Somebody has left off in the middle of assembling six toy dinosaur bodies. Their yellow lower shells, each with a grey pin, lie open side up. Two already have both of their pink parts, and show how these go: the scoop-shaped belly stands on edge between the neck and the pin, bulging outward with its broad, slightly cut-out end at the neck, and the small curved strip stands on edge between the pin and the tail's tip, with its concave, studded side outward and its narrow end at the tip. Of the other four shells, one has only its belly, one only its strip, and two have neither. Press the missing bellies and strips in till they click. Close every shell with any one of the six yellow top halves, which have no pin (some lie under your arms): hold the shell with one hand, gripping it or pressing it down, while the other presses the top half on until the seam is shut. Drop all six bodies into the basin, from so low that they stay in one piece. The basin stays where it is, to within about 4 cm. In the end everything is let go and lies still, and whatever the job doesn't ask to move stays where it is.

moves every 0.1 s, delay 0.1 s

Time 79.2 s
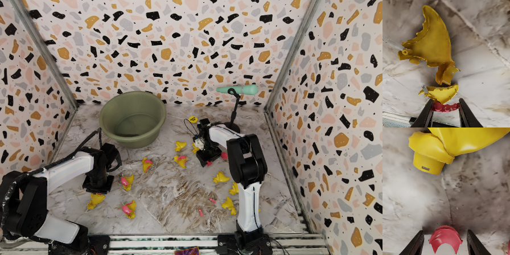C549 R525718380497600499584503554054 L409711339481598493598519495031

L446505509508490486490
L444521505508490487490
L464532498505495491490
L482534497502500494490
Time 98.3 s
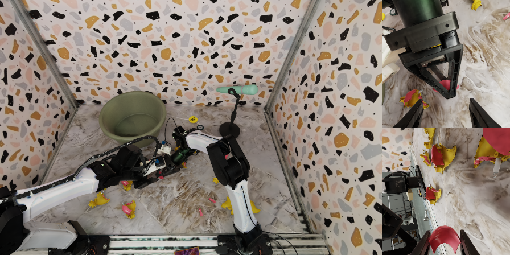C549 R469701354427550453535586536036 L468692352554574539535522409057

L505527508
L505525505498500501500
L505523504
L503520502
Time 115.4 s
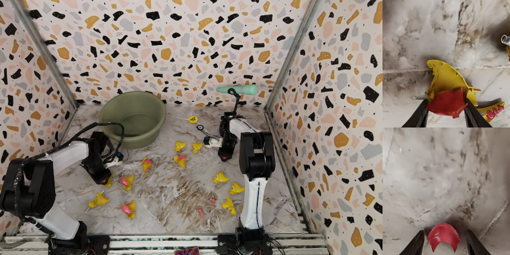C549 R547718390497600497534504594053 L406714354494600498572503430044

L495510496497498500490
L495510495497498500490
L495510495497498500490
L495509495497498500490
L495509495497498501490
L495509495497498501490
L495509495497498501490
L495509495497498501490
L495509495497498501490
L495509495497498501490
L495509495497498501490
L495509495497498501490
L495509495497498501490
L497506497497498501490
L499502499497498501490
L499499497496498501490
L498497495495498501490
L496491495496495501490
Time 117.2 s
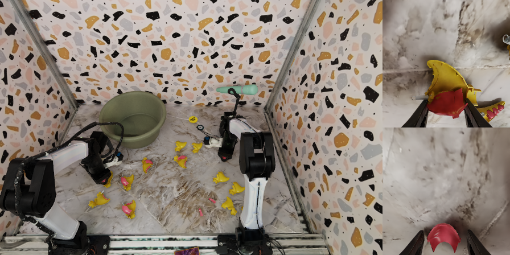C549 R547718390497600497534504594053 L406714354494600497572502430044

L495485496497492502490
L484484498500482502490
L473485500502473503490
L459492496502465503490
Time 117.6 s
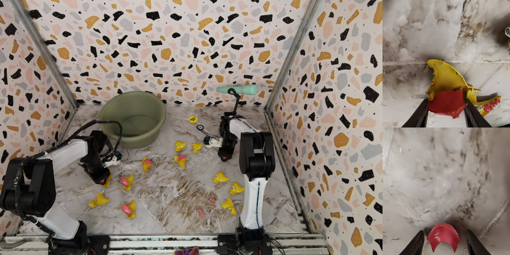C549 R547718390497600497534504594053 L404712352493600493577501436044

L453495494503461504490
L463500493502469503490
L475505493501477502490
L489506494500487501490
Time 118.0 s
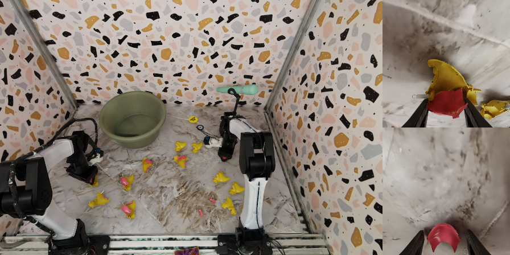C549 R547718390497600497534504594053 L391712351493599491594504465044

L495506496500492501490
L497504498500495501490
L497503498500496500490
L497503499500496500490
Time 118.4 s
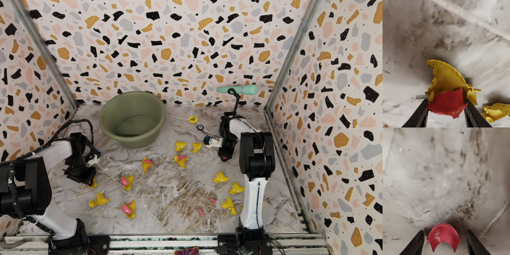C549 R547718390497600497534504594053 L390714350493599491596504471044

L497503499500497500490
L497503499500497500490
L497503499500497500490
L498502499500497500490
L499502499
L499502499
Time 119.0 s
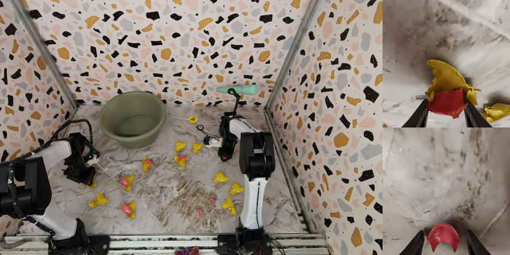C549 R547718390497600497534504594053 L389714350493599491596504472044

L499502499
L500502498
L500502498
L500502498
L500502498
L500502498
L500502498
R500500500500500500460 L500502498499500500514
R500500500500500500460 L500502498499500500507
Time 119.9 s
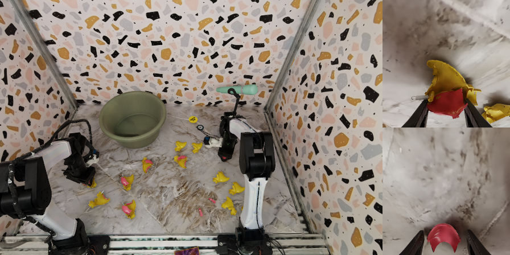C549 R547718390497600497534504594045 L389714350493599491596504473044

R500500500500500500465 L500502498499500500506
R500500500500500500465
R500500500500500500465 L500497501
L500497501
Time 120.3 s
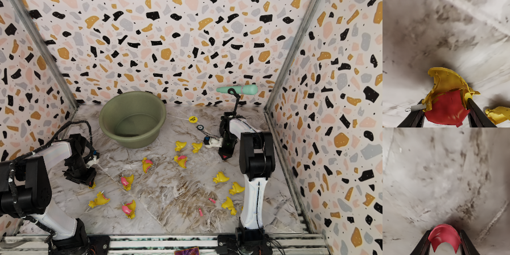C549 R547718390497600497534504594036 L389715349493599490596504474051

L500497501
R499496497499500500490 L500495499
R499493493497500500490 L501494498499500500500
R493485492496502503490 L501491498498499500507
R487476493497504507490 L502487499498499500507
R468471488495508515490 L503482503500499500505
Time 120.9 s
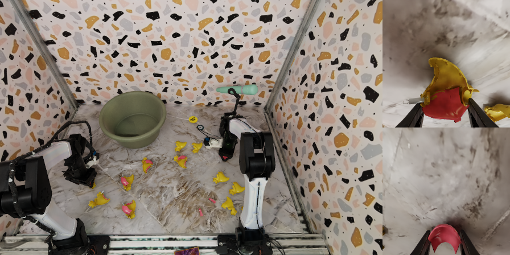C549 R547717388497600493534507594036 L389714348493599489597503474055

R450468481493510521490 L504480504
R430468469487513528490 L508477508503501500500
R417466461483516532490 L513474513507502500500
R410466457477518533490 L532472512513508500500
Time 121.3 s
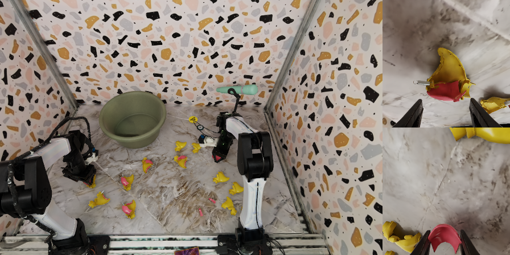C549 R533713382480597484539523589036 L390710350493599489597504475058

R408467454472520533490 L548471510518513499500
R408469452467520531490 L568472505522520497500
R408471452463520530490 L579478500524524495500
R413476453462517525490 L587481500525526491500
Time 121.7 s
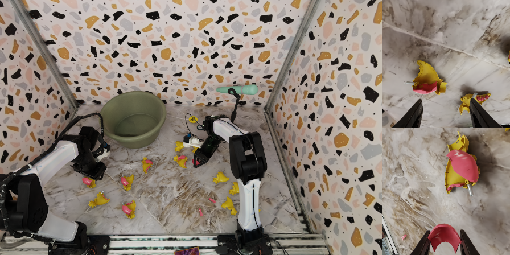C549 R506706370451581468541554574036 L405702352492599507591511459058

R419481454460514521490 L590480502526527488500
R437487464467510515490 L592478505526528484500
R453489474474508512490 L595476506525529481500
R473489487484507509490 L596475504523529479500
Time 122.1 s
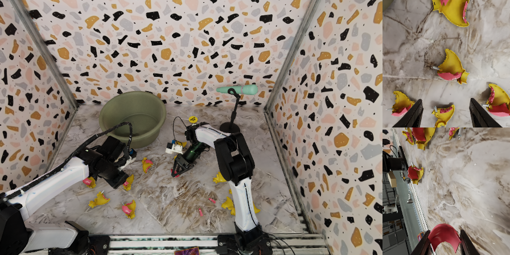C549 R484703355437559449537580547036 L433697349506595529573516433058

R485489496491505507490 L597473503522530477500
R492491500494504506490 L589476502520527477500
R494492501496503505490 L582480503517525479500
R495493501497502505490 L563491506512518484500
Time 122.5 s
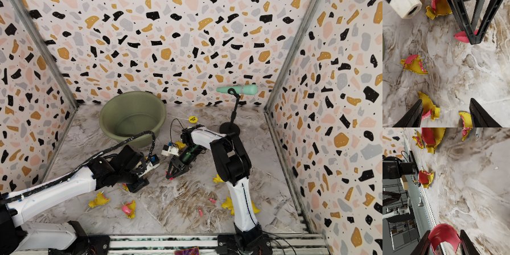C549 R480702353434553447536585539036 L459692347532586539553518417058

R495494501498502504490 L549498509509513488500
R496495501498502504490 L532500509506508491500
R497497501499501503490 L523499507505506493500
R498498501 L517496504504505494500
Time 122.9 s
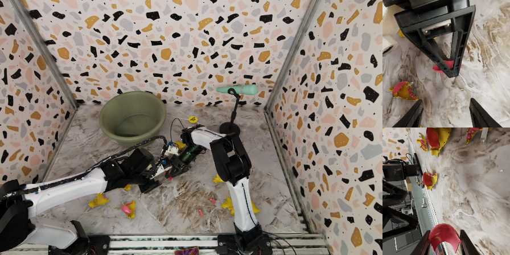C549 R478701353431550447534587537036 L470695348541582539546518413058

L515493503504505494500
L513493502504504494500
L512493501504504494500
L512493501503504495500
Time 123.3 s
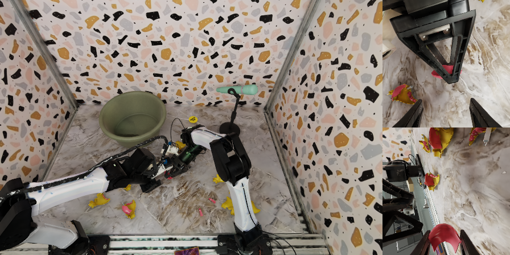C549 R478701353430548447533587536036 L471695349542582539546518413058

L512493501503504495500
L511492501503504495500
L508494501503503496500
L505496500502502498500
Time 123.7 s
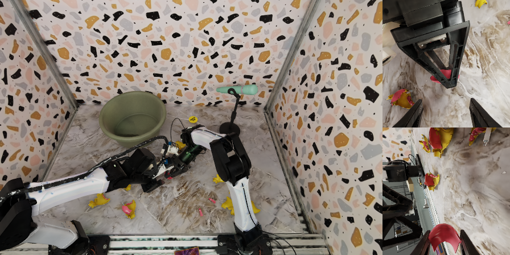C549 R478701353430548447533587536036 L473694349546580540544518412058

L502498500
hold
hold
hold
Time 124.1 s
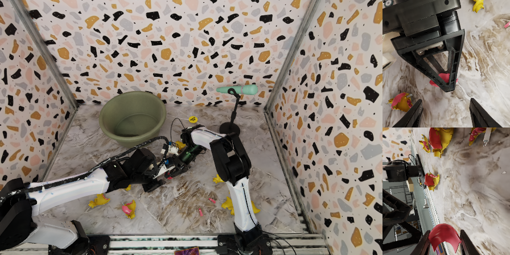C549 R478701353430548447533587536036 L474694349547579540543519412058

hold
L499501503500497503500
L500502506501495506500
L507503509502495507500
L514503513502495506500
L513505514502495504500
L508508514501495503500
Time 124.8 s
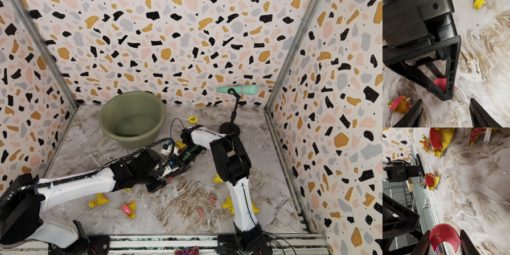C549 R478701353430548447533587536036 L478696350543581540542522412058

L505509513501496502500
L505507513501496501500
L505503512502496500500
L504501510502497500500
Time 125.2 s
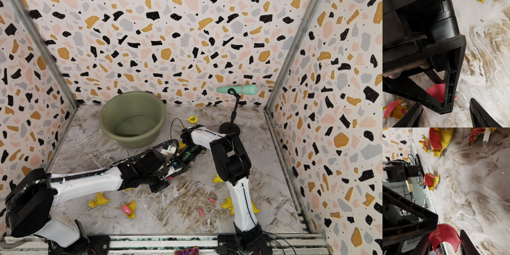C549 R478701353431549447533587536036 L479700351540582540542522412058

L504499508502497500500
L503499508501497500500
L503499507
L502498507
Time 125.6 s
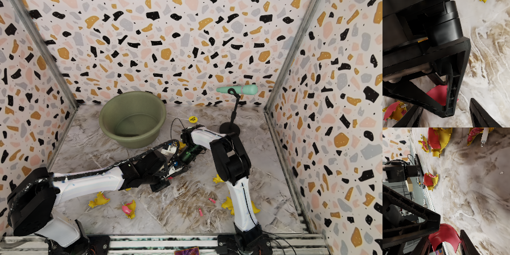C549 R478701353431549447533587537036 L479701352540582541542523412058

L503498506
L502498506
L502498505
L500498503
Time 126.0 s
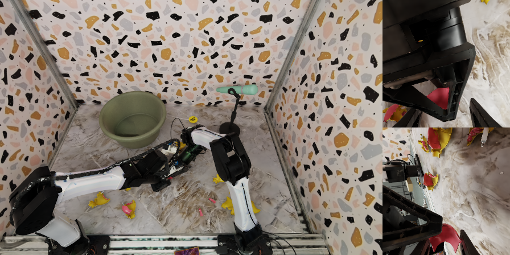C549 R478701353431549447533587537036 L480701353540582541543523413058

L500498502
hold
hold
L498501499
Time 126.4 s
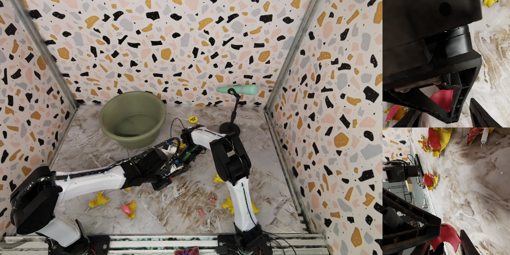C549 R478701353431549447533587537036 L480700354540581542545523414058

L498502499
L498502499
L499502499
L499502499
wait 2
L499503499
L498504500
L498505500
L497506500499500502500
L497506500
L497505500
L498503501
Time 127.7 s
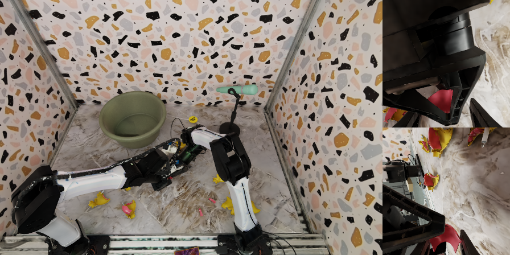C549 R478701353431549447533587536036 L480701354538582542544523413058

L498502501
L498502501
L498501501
L498501501
L498501501
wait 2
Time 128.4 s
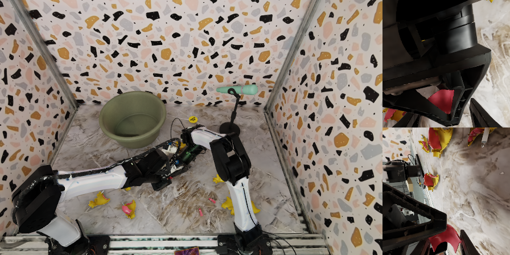C549 R478701353431549447533587536036 L480701354538583542545523413058

hold
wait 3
L500501499500500500460
L500501499500500500460
L500501498500500499460
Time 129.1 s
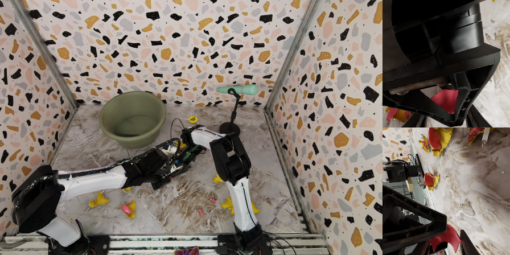C549 R478701353431549447533587536036 L479701355537582543545524414044

L501501497499501499460
L501501497499501499460
L500501498
L500501498
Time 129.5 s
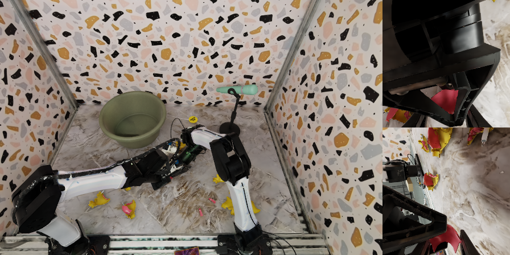C549 R478701353431549447534587536036 L479701355538582543545524414044

L500501498
L500500498
L500500498
L500500498
L500500498
L500500498
L500500498
L500500498
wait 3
R500499501500500501514
